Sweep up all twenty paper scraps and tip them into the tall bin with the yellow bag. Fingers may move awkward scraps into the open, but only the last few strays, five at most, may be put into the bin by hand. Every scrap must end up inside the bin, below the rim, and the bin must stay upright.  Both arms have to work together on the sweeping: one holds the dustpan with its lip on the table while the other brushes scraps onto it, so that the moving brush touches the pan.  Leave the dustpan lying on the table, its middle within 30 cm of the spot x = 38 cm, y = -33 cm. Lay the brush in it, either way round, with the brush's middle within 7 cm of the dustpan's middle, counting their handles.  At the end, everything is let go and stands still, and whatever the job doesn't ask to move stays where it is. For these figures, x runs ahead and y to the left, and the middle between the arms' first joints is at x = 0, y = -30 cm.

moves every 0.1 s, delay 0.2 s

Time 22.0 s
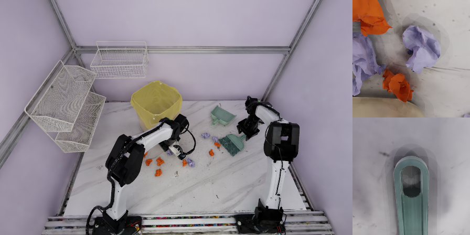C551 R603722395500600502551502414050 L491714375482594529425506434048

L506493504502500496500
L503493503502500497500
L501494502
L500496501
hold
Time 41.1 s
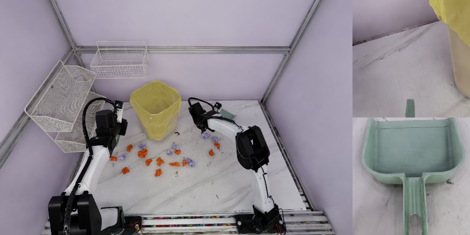C551 R558707410547566559577501436051 L436672386496550586596525490008

R503509509501498501500
R507517518502497501500
R512524522502497501500
R516529522
R514527519499497501500
R509524519499496502500
R505520516499496502500
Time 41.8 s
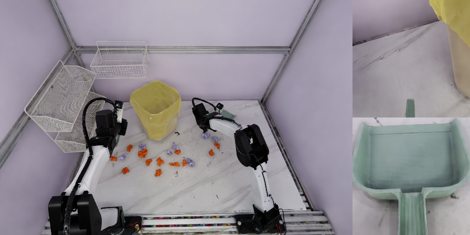C551 R564713416549564559576501436051 L436672386496550586596525490008

R503517513499496502500
R500512511500497503500
R499507509500497503500
R497504508500497503500
R496502507500497503500
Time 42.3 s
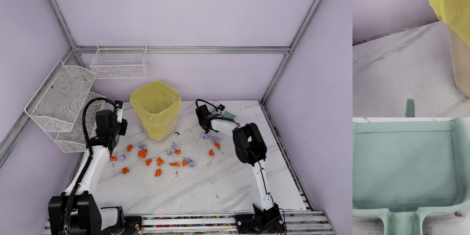C551 R568720419550564558576499435051 L436672386496550586596525490008

R495501506500497504460
R494501506501497504460
R495500506501497504467
R495500506501497503477
R495493505500497503477
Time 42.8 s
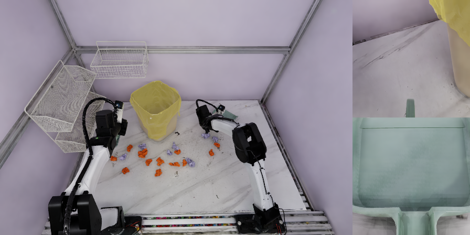C551 R568721420550565558576499436024 L436672386496551586596525490008

R495485505500497503477
R492477502501492503490 L500498500
R488471500501488504490 L500498499
R483465488501484504490 L500497499
R478461477502482505490 L500496499500500499494
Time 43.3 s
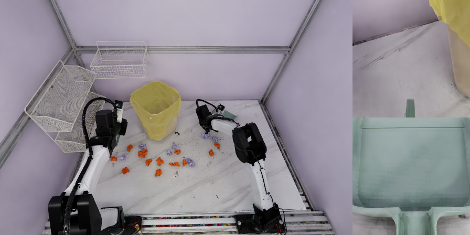C551 R568721420548566558578498438024 L436671386496551586596525490008

R479463480503485505490 L500496499
R474465478504485505490 L500496500
R470470475504484505490 L500498500
R473476473503485504490 L500498500
R473475471503485504490
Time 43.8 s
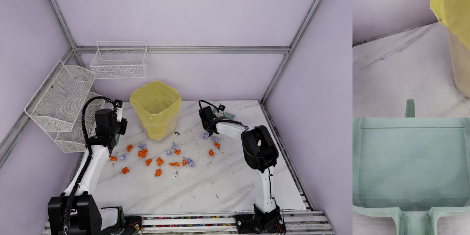C551 R565714410538568562586497450024 L436670386496551586596525490008

R472473471504484505490
R476475472504486504490 L500500500
R474475470504485505490 L499500500500501499494
R473477469503484505490
R476480470502485504490
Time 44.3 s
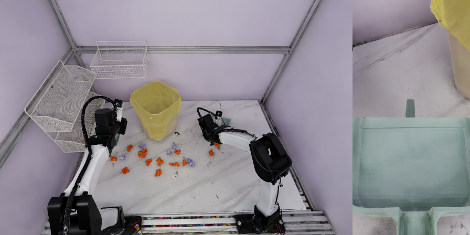C551 R559710396528570566593496464024 L436670386496551586596525490008

R474480468503484504490 L499500500
R474481466503484504490 L499500500
R477483467502485504490
R476482467502484505490 L498500500
R476484465501484505490
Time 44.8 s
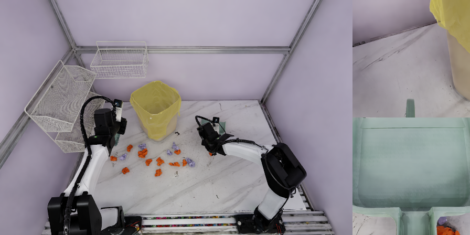C551 R553707384518570569597496478024 L436670386497551586596524489008

R478487466501485504490 L498500500
R477487464501484504490 L499500500500501499494
R478489461500483503490 L499500501
R481491463500484502490 L499500501
R480491461499484502490 L500501501
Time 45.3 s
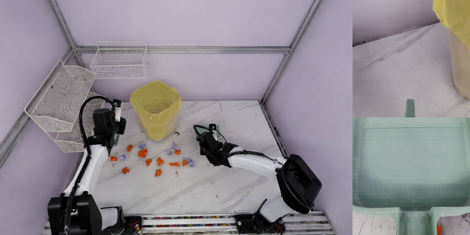C551 R546703370504570571600498496024 L435670386498551586597523489008

R480492460499484502490 L499502500
R482493462499485502490
R482494460499484502490 L498502500
R483495458499483502490 L499502500
R484496461499484502490 L499502500
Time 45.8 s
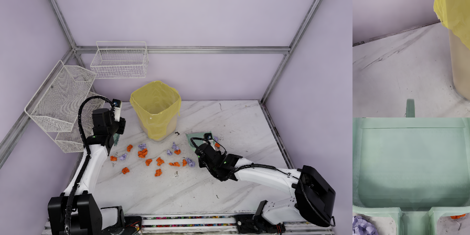C551 R539701355491571570599498514024 L435670386498551586597522488008

R483496459498484502490 L498503501
R482497459498484503490 L498504501
R484498460498485503490 L498504501
R484500459498484503490 L499503501501501499494
R483500458498484503490 L499504501
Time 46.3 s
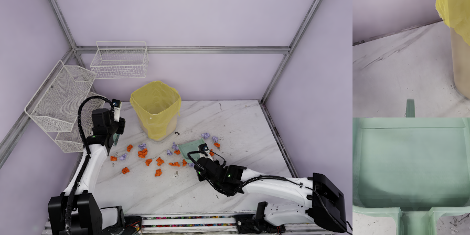C551 R533700340478571567594498533024 L434670386498551586597522488008

R483500460498486503490 L499504501
R484502459498486503490 L499506501
R484504459498486504490 L499508501
R487506461498486503490 L498509501
R485509462498486505490 L499514501
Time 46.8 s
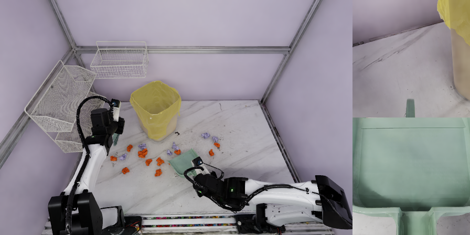C551 R526701325466572560586498552024 L434670386499550586597522488008

R482511463497486506490 L499519501501500500494
R483508470497489507490 L499519500
R484508479497490507490 L499520501
R487510486498490507490 L498518502503500500494
R491517489498491505490 L499524502
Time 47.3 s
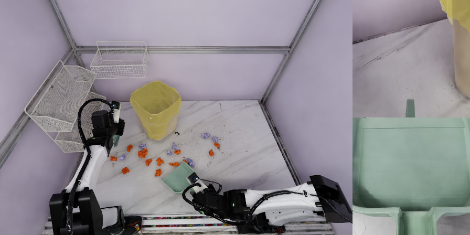C551 R523707312457573553576498565024 L433674387500550586597521488008

R491518491498492504490 L499528501
R490513492498494505490 L500526502
R490507493499495505490 L500520501
R492504493499496505490 L500515500502500500493
R493502494499497504490 L500514498501500500493
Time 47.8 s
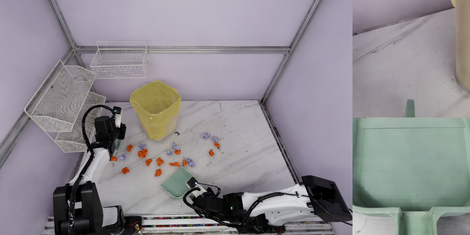C551 R523714310454574550572498569024 L433683387500550586597521488008

R495503494499497503490 L500513498
R495503494498497502490 L500515497499500500494
R496503494499497502490 L500517496
R497503494499497502490 L500517496498500500493
R497502494499497502490 L500516496
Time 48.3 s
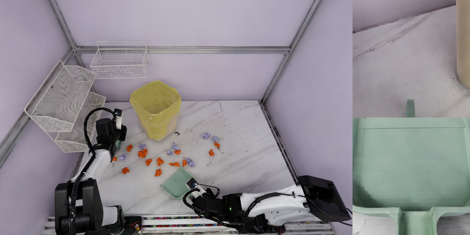C551 R522716310454574550572498569024 L433686387500550587597521488008

R496501494499497502490 L500513496
R496500494499497503490 L500511496
R496500494499497503490 L500511496
R496500494499497503490 L500511496
R496500494499497503490 L500511496
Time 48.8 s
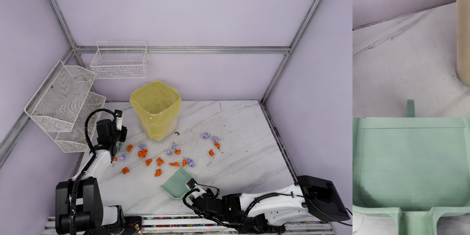C551 R522717310454574550572498569024 L433687387500550587597521488008

R496499495498497502490 L500511496
R497499496498498502490 L500511496
R497498497 L500511495497500500493
R498498498 L500511495496500500493
L500511495496500499493
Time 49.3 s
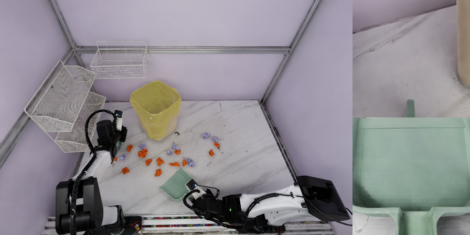C551 R522717309452573548571500570024 L433687387500548588597522489008

L500511495496500499494
L500511495496500499493
L501511495495500499493
L501511495495500499493
L501511495495500499493
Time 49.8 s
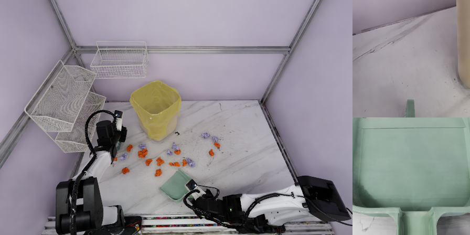C551 R521717309451574547570501571024 L433687387500547588597522488008

L501510496495500499494
L501510496495500499494
L501510496496500499494
L500510496496500499493
L500510496496500499494
L500509496496500499493
L500509496496499500494
L500508497497499500494
L500508497497499500494
L501508497497500499494
L501508497497500499494
L501508497497500499494
L501508497497500500494
L501507497497500500494
L501507497497500500494
L501507497497500499494
L501507497497500499493
R501504500501500499490 L516506492496507500494
R502507499 L530505487496513500494
R502509499 L534505485496515500494
R502508499 L542505482497519499494
R501508499 L548504481498521497494
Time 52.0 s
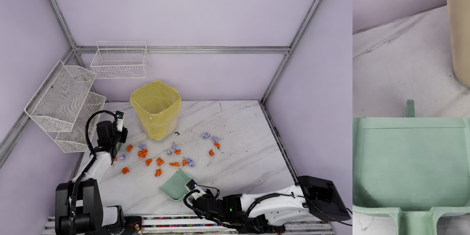C551 R521717309451574547570501571024 L435687386503549587596524484008

R501507499 L543503484498518496494
R501507499 L547502480498520494494
R501507499 L551502477497523493494
R501507499 L546501479497521493494
R501506499 L549501475497522492494
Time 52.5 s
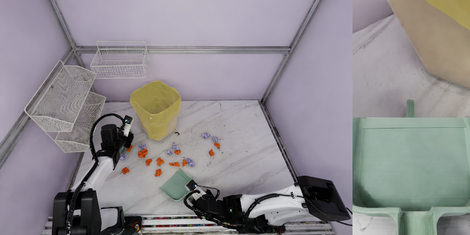C551 R521717309451573548570501571024 L445688380514550585591528468007

R502505498 L550501471497523492494
R502504498 L545501474497521492494
R503504498 L545501471496521492494
R502504498 L544502468496521492494
R502504498 L547502462496518492494
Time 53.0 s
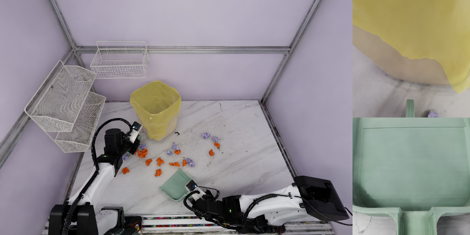C551 R521718309451572549571500571024 L457688373530551580583528451007

R502503498 L546501460496514492494
R502503498 L545501461495508492494
R502503498 L542501463495503493494
R502503498 L539501465495500493494
R502503498 L535500467495499493494
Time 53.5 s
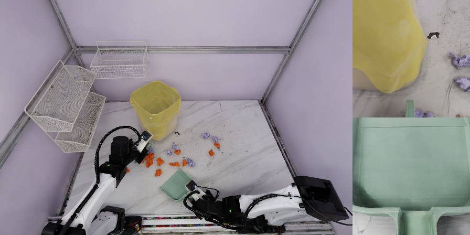C551 R521718309451572549571500571024 L471688360544551574574527438007

R502502498 L524499478496497493494
R502502498 L524497478495497491494
R502502498 L527497475493498489494
R502502498 L527497475493500488494
R502502499 L529493474491501486494
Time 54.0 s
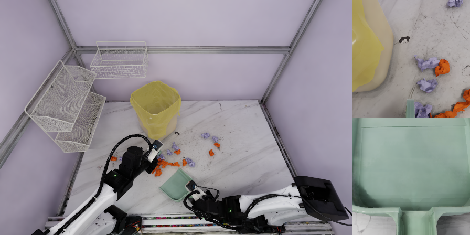C551 R521718309451573549571500571024 L482688351545551573573526437007

R502502499 L532490472489501485494
R502502499 L535488469489503484494
R502502499 L534486470489503483494
R502501500 L531486475491501485494
R502501500 L531485475493501485494
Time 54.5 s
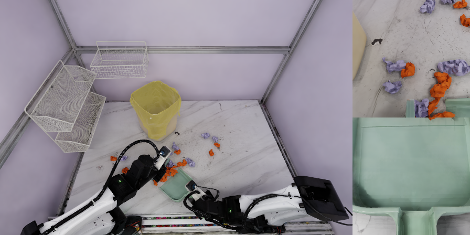C551 R521718309451573548571500571024 L493687340550552569574517434007

L533485474492502485494
L534485474491502484494
R499498502 L539486470488505481494
R498497503 L544487465485508478494
R497496503 L541487468485509477494
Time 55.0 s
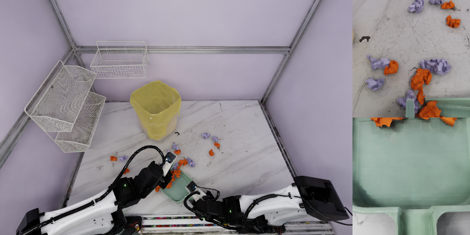C551 R522719308452575546570501571024 L498687334548553570576516436007

R496496504503500501490 L538486472484509476494
R496496504503500502490 L533477473482510477494
R496495505503500502490 L531469473481512480494
R496495505503500502490 L524460481483515480494
R496495505503500502490 L518451492485516478494
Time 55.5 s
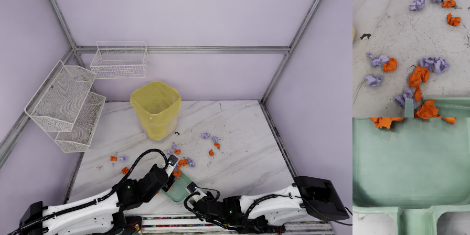C551 R523720307452575545569501572024 L499687332545554571577517438008

R496495505503501502490 L518452496489516476494
R501491505504506504490 L520448500496514478494
R505487505506512505490 L522442505503512480494
R513485498507515504490 L528432515507511482494
R511484500506513504490 L530432514510510482494
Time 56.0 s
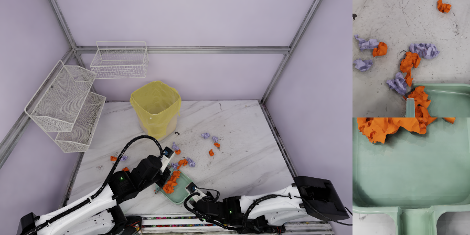C551 R523720307452575546569500572024 L496686332549566557575501434007

R506485503505510505490 L530432513514509481494
R507482499504511505490 L530424521518507480494
R504482498503509506490 L527423523518505480494
R500482499503507506490 L527424523519504479494
R495482502502506507490 L524428518520504480494
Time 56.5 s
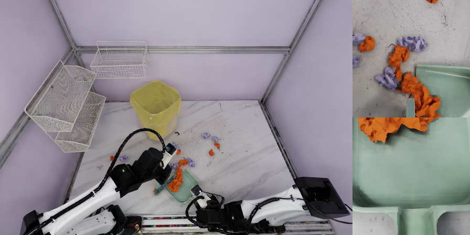C551 R528720305459574554576495565024 L498685332552571547571495430008

R492483503502504507490 L523431517520503480494
R491482502502503507490 L522431517520503480494
R490482501502503507490 L522431518520502480494
R494482497502504507490 L524428523520502480494
R502483492502506505490 L529429533519502483494
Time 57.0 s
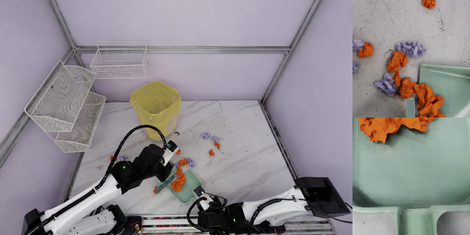C551 R530719305461573556578494562024 L499682334554570547570495428008

R512485490501507503490 L534436541516502486494
R518487490501509501490 L537446545514502490494
R516491496501508500490 L530457535512502490494
R518492500502509499490 L530459534513503490494
R520491504502509499490 L532459538514503490494
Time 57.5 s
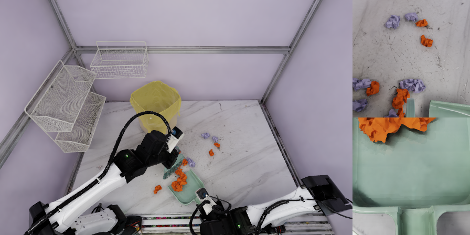C551 R530713301459570559581499558024 L506668343558563551568497427008

R521488503502509499490 L538458546514503490494
R516490503502508500490 L533461539514502490494
R517491507502508499490 L533463539514503490494
R520492511503508498490 L534465541515503490494
R522490513503508498490 L539466548515503490494
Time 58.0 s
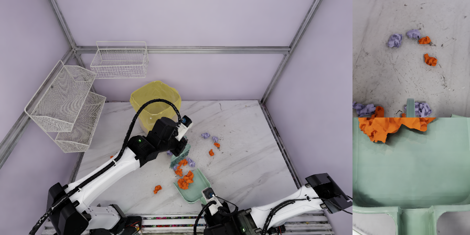C551 R535709300464569562586499551024 L514665353559563551566499425008

R517491510503506498490 L532469539514502490494
R517492513502507498490 L531471539514503490494
R518493517502508498490 L532471542514503490494
R521492521502510499490 L537472550515503491494
R517494516502507499490 L531474540514502491494
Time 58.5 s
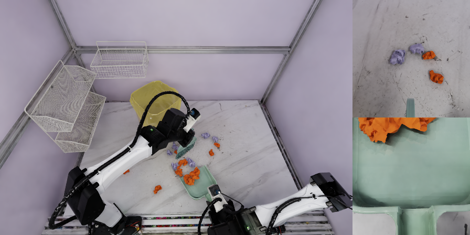C551 R541706303469569566590500543024 L522665364560563550563502423008

R518497517502506497490 L530477538514503491494
R519499519502507496490 L531478540514503491494
R523500523502508495490 L536478549514503491494
R519502517502504494490 L530479540513502491494
R520505517501503493490 L529482538513502491494
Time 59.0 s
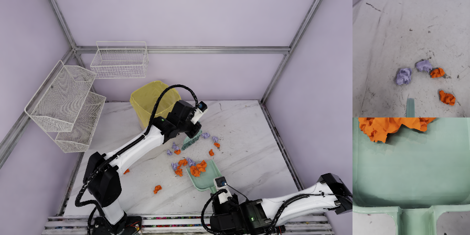C551 R545702309474568569594504533024 L531668376560562550561505421008

R521509518500504493490 L529482540513502491494
R524511520499505493490 L534482547514503491494
R522514518497505494490 L535488550514503491494
R520516516495505495490 L534492548513503492494
R516518512495504495490 L532490543513502492494
